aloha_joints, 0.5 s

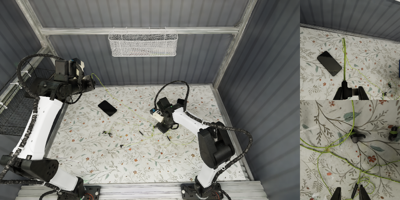R joints 26 99 71 -48 -5 -17, 317 -129 78, 16 18 -97, 70 -72 -2, 23. L joints -10 91 110 -58 1 -20, 415 226 369, 76 -16 -63, 3 -96 28, 19. Camera -121 -57 882, 64 0 -77, -2 -100 -1
[-0.181, 1.580, 1.923, -1.017, 0.016, -0.356, 0.21, 0.458, 1.733, 1.233, -0.835, -0.079, -0.297, 0.24]

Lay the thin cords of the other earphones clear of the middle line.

[-0.181, 1.580, 1.923, -1.017, 0.016, -0.356, 0.17, 0.584, 1.615, 1.047, -0.686, -0.040, -0.134, 0.25]
